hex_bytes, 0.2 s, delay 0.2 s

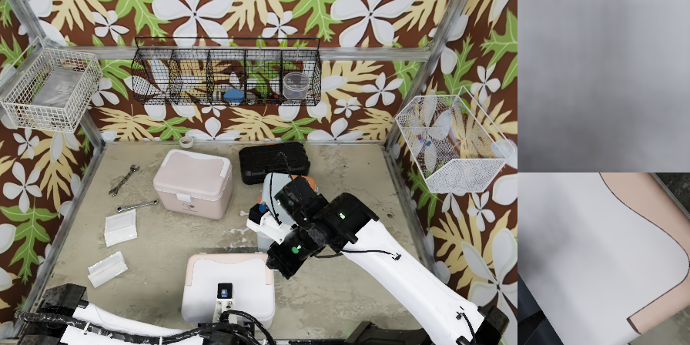R 27 635 253, -50 87 -4, 56 36 75, 0. L -67 755 153, 0 86 51, 100 -1 1, 71. Camera 876, 0 78 63, 100 0 0

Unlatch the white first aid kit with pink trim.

800800800800800800FFF7FD7FA7FD800800800503
